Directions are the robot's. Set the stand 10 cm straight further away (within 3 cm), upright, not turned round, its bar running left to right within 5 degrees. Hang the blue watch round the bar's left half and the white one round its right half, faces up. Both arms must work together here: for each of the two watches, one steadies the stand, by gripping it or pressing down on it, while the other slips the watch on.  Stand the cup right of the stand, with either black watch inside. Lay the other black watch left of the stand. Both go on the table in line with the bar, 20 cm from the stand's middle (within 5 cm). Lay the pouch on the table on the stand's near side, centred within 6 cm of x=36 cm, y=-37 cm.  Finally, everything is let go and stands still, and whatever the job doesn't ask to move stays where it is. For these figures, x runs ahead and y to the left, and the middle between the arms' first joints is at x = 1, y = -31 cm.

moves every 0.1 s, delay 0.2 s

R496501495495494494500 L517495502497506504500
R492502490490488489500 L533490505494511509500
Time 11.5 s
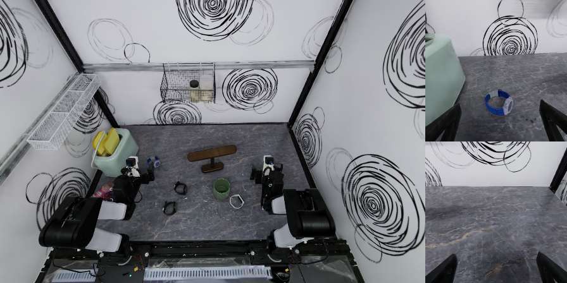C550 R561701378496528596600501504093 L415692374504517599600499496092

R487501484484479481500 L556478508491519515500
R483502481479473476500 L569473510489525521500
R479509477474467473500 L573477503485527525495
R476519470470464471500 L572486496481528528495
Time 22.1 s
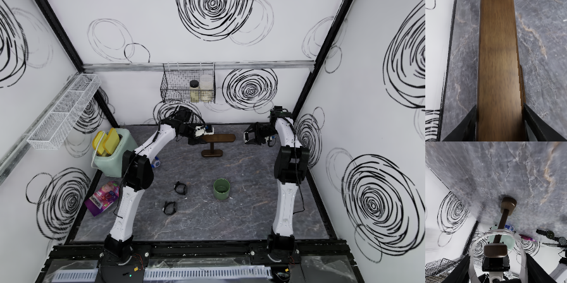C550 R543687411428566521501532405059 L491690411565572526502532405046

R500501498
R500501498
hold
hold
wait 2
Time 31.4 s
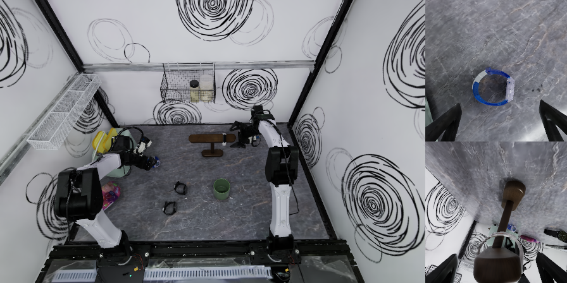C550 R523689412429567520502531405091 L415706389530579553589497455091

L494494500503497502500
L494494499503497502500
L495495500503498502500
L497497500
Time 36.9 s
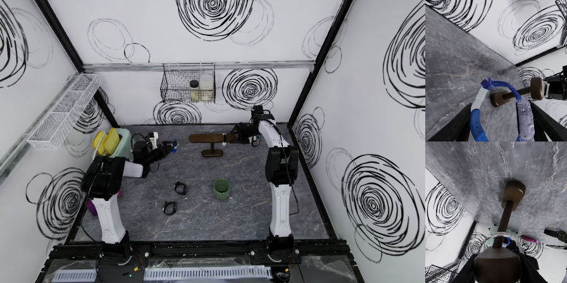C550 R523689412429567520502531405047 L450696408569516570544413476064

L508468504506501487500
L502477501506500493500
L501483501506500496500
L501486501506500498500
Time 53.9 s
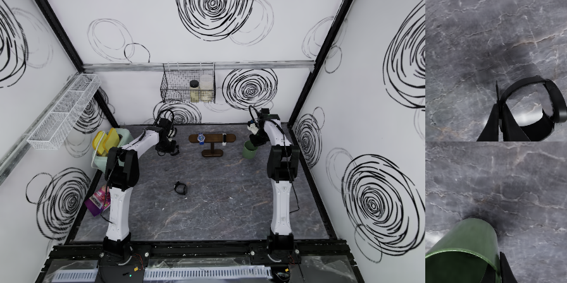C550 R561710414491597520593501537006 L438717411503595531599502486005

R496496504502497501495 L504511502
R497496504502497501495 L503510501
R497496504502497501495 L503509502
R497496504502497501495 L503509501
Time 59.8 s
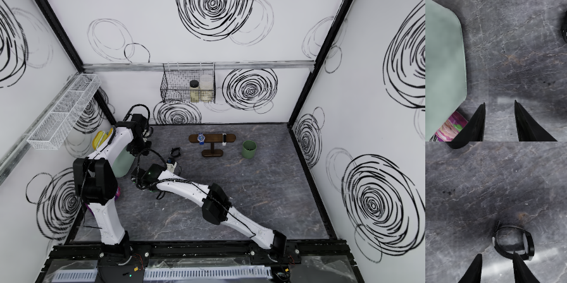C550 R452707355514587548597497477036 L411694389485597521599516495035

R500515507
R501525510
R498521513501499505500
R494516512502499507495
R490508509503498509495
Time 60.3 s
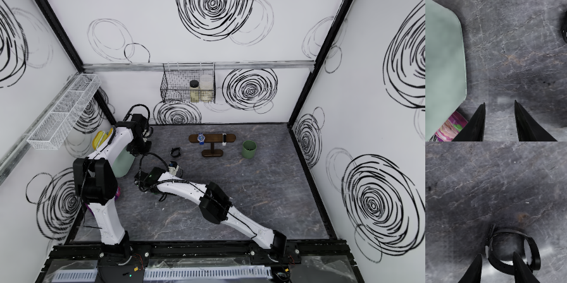C550 R456719356521587545596490475036 L411694389485597521599516495035

R485499506503498510495
R489502503502498507500
R491502502500498505500
R494501500499498504500
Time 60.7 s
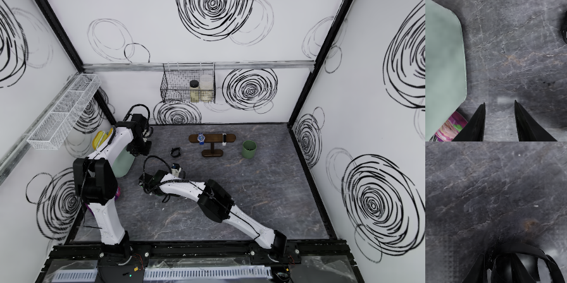C550 R455723358517586548597495475030 L411694389485597521599516495035

R495501498498498503500
R497501498498498502500
R497501497498498502500
R497501497498498502500
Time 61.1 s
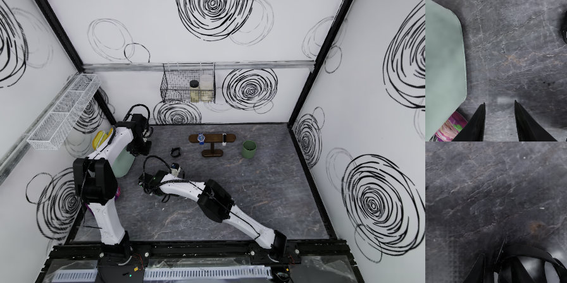C550 R454723359516586549597496475030 L411694389485597521599516495035

R497501497498498502500
R497501497498498501500
R497501497498498501500
R498501497
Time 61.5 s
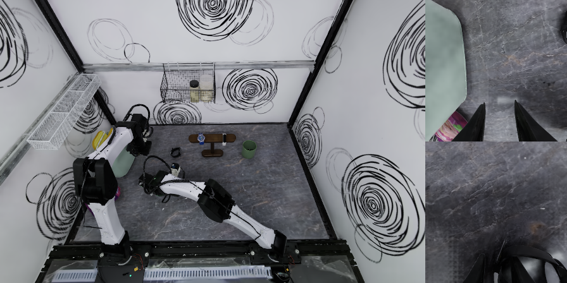C550 R454723359515586550597497476030 L411694389485597521599516495035

R498501497
R499501498
R499501498
hold
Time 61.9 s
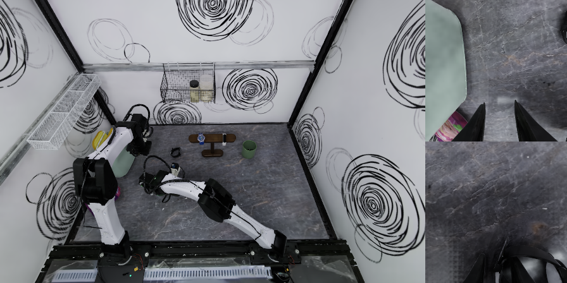C550 R453723359514586549597497477030 L411694389485597521599516495035

hold
R501500500499501500470
R501500500499501500470
R502500499500500499489
R501501500500501499493
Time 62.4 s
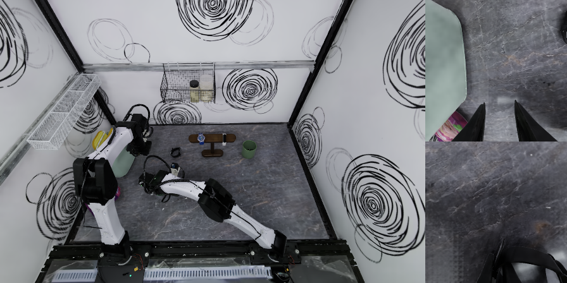C550 R453722358512587548597499477008 L411694389485597521599516495035

R502501500500501499493
R502501501500501499493
R502492501
R503482501
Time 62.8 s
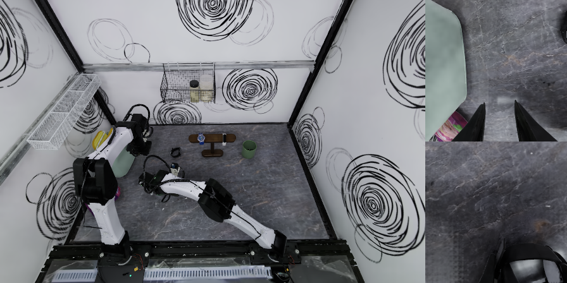C550 R453723358512587547597499477008 L411694389485597521599516495035

R518466509500502503493 L494506487497497508507
R534453518499504508493 L487512473493494516507
R554442527498507513493 L478518452488490529516
R558426539500508520493 L470516438487487539513
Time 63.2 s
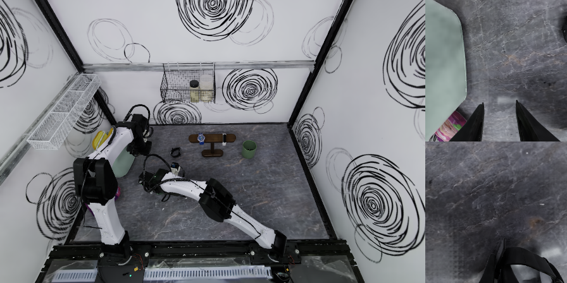C550 R456721357514589544597496477008 L410695388483597519598518496039

R557423542502508525493 L464507429490488547519
R554430538502506525493 L460496426494490552513
R552438531502504525493 L455493431501497554511
R551441528502503526493 L452495438506503554500
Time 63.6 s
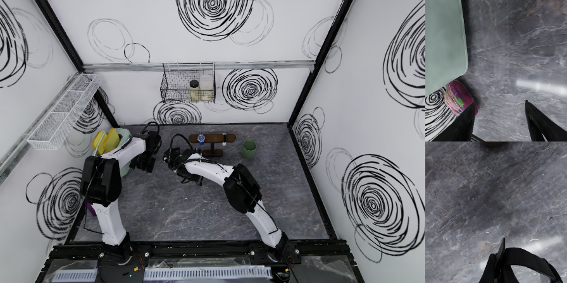C550 R479703367507593536593507464008 L407707369451587500587549496062

R551437525504502529493 L457495454508506545500
R551431524507502532493 L466493474511507536500
R551430524511501536493 L480488496512506523500
R550432525515500538493 L488488503509504514500
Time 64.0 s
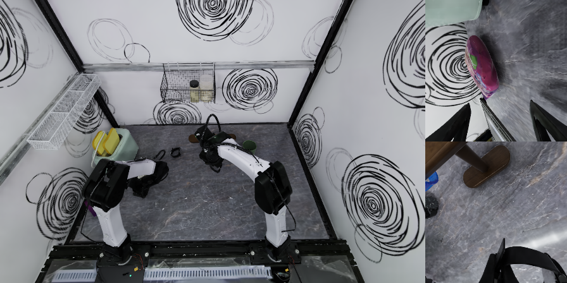C550 R503685377484593534582532452008 L394711345415552499552585491069

R551450533520498537493 L493489505506503509500
R551465542525496536493 L494490502503503507500
R547488551530494531493 L495491500501502506500
R543500557535492526493 L495491498499502506500
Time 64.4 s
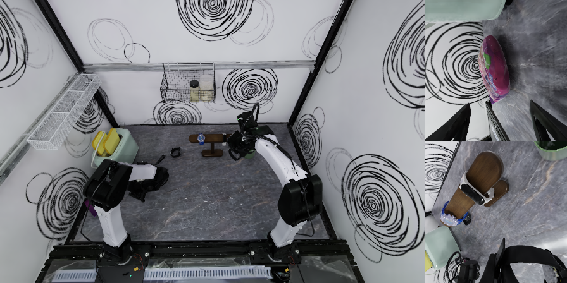C550 R523673385460581543562558448008 L393710346411545505545589497069

R538505561539491521494 L496493497499502505500
R537509565541491518494 L497494497498501503500
R528501555538492513494 L498496497498501502500
R521490544535493509494 L499497499
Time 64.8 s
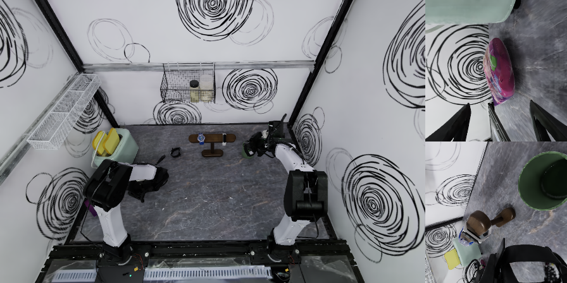C550 R543686401441556558539583460008 L392709346409541507541591497069

R509473528530494504494
R500467518524495501494
R497470510518496500494
R498478506513498500494
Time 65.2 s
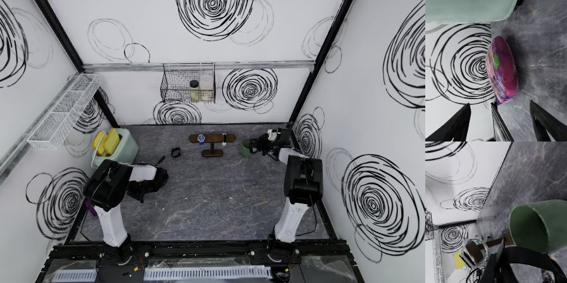C550 R550690410436540566533591476008 L391708346409540507540592496069

R498482505510499500494
R499485504509499499494
R499486503507499499494
R499488502506499499494
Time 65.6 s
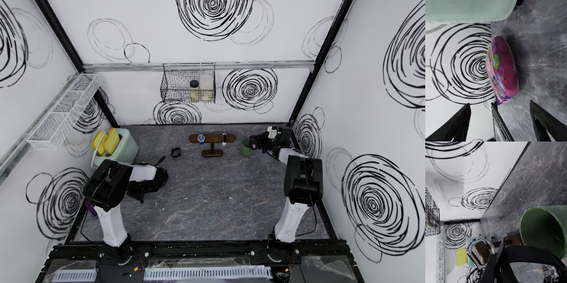C550 R549687412434535567532593483008 L391708346409540507540592496069

R500491502504500499494
R500493501503500499494
R500495500
R500496499
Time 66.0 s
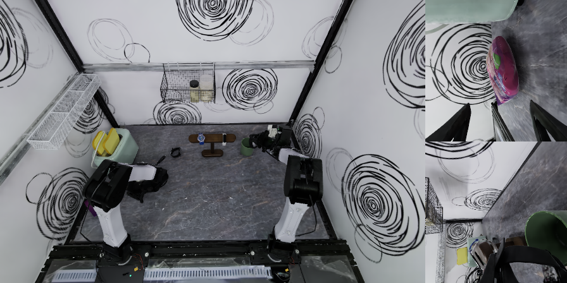C550 R549685413434532568533594488008 L391708346409540507540592496069

R500497499
R500497499
R500497500
hold
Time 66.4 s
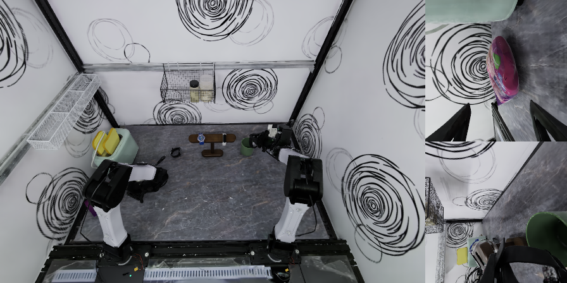C550 R549684413434531568533594488008 L391708346409540507540592496069

hold
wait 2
R498502504 L496504501
R496502508 L492508502
R494503514 L486513504500501500500
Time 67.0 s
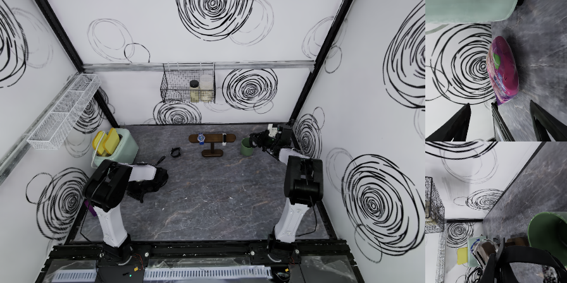C550 R549683412434531569533594489008 L391708346409540507540591496069

R493504520 L481516507501502500500
R496513520 L478514510502503500500
R499526516 L478510514503504501500
R502535510497502501494 L479504516504504501500
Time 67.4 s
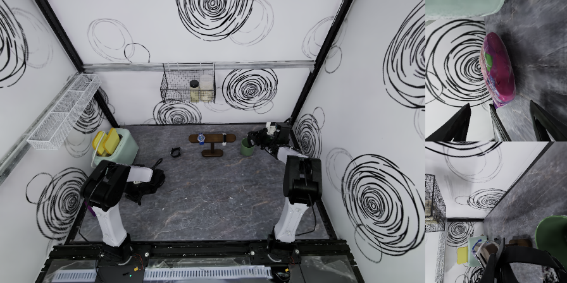C550 R546682415433530568534594492008 L386713344409542505542591493069

R503535508498502501494 L479500516504503502500
R502536506498502501494 L483499514503503502500
R502538505498502501494 L486499513503502502500
R502538504497502501494 L493501511502502502492
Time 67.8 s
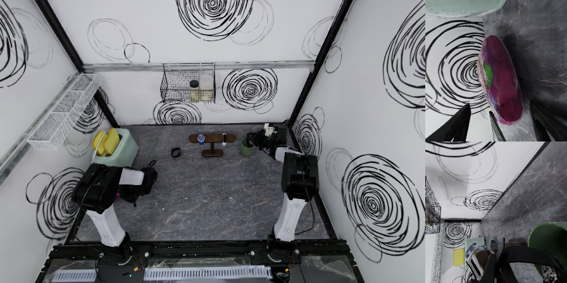C550 R546688417433530568534594492008 L379715346410542507542590494069

R501539503497502501494 L497502509502501501492
R501535503497502501494 L501505506502501501483
R501530503497501501494 L502507504502500501487
R501523502497501501494 L502508503502500501487
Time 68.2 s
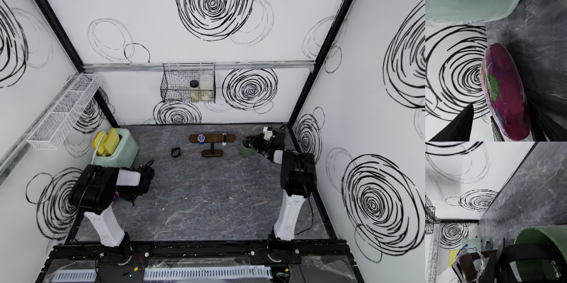C550 R546696417434530568534594491008 L378715348410542509542591494057

R501518502498501501494 L501508502501500501494
R501515502498501502514 L501507502
R500514501497501502505 L500505502
R504514499496501502511 L500505503
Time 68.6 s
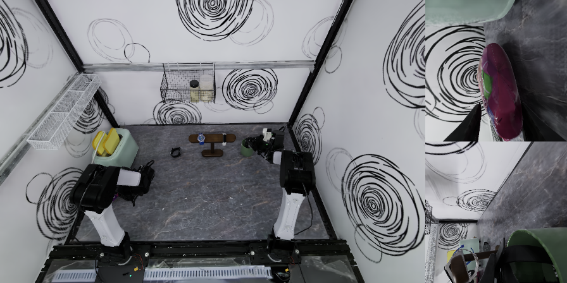C550 R546697417434530569534594492008 L378716348410542509542591494045

R508512496496501502500 L500504503
R518509491496501501505 L500504503
R524506487496501501500 L500503502
R529495480497501501500 L500501502
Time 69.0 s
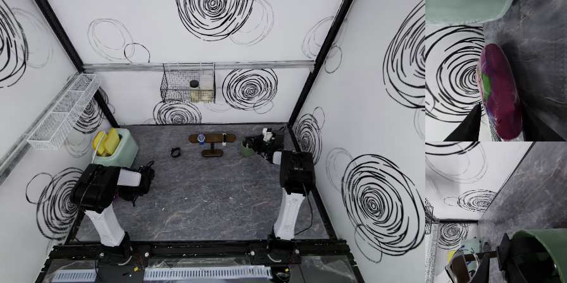C550 R547698417434530569534594492020 L378717348410542509542591494045

R526483475
R515471469499498501513
R507466467500497501513
R502472468498497501524
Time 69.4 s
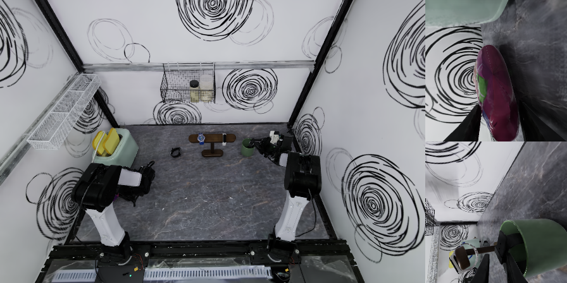C550 R556693411436531570533594490026 L378717348410542509542591494045

R501482470496498501518
R502492474495499502526
R503496475494499502517
R503499480494499502516
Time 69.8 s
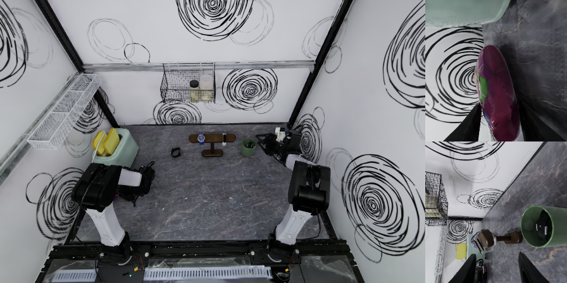C550 R556680403435529570534594494058 L378717348409541509541591495045

R503499485495499502508
R501504490495499502500
R501508493495500502500
R501510495496500502500
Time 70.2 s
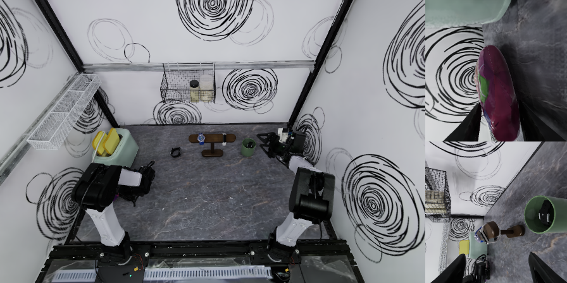C550 R557677399434529570534594493074 L378717348409541509541591495045

R502509496497500502500
R502507497497500502500
R502505498
R502504498
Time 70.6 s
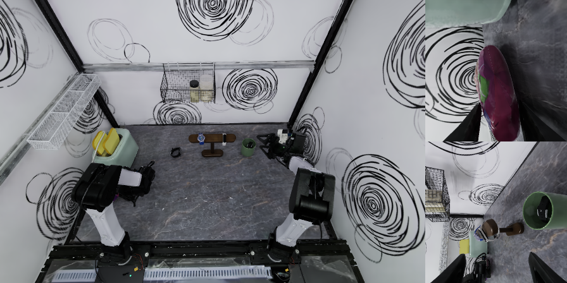C550 R557678397434530569534594491074 L378717348409541509541591495045

R501504499
R500504499
R500504499
R500503500
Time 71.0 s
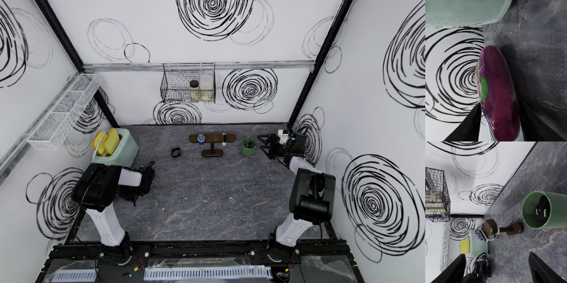C550 R557678397434530569533594491074 L378717348409541509541591495045

R500503500
R501502501
R501502501
R501502501
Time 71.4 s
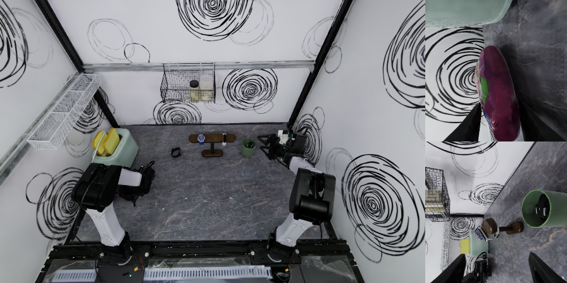C550 R557679397434530568533594490074 L378717348409541509541591495045

hold
hold
hold
hold
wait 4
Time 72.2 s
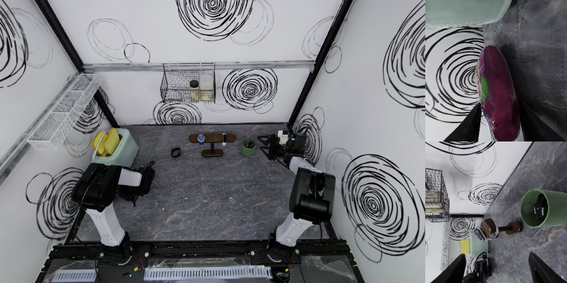C550 R557680397434531568532594489074 L378717348409541509541591495045

L500500500500500500460
L500500500500500500460
L500501500500500500469
L501501500500500500472
L501501500500500500472
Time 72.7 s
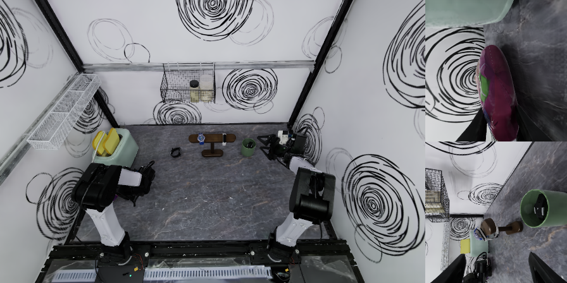C550 R557680397434531568532594489074 L378717348409541509541591495030

L501501500500500500472
L500492500
L500482500
L509467496500505499490
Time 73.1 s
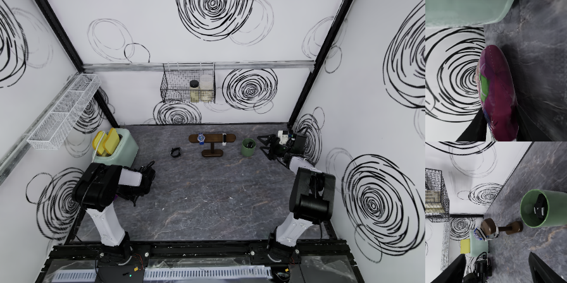C550 R557680397434531568532594489074 L378717348409540509540591495030

L518453491500511499490
L544453485501525500490
L562464476498536502490
L576480479495540503490
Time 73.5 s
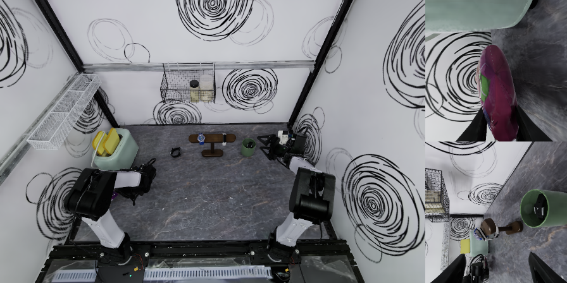C550 R557680397434531568532594489074 L385706348412543521543590494030

L578486489496538504490
L577489501498533503490
L578489508500531502490
L581489515502530501490
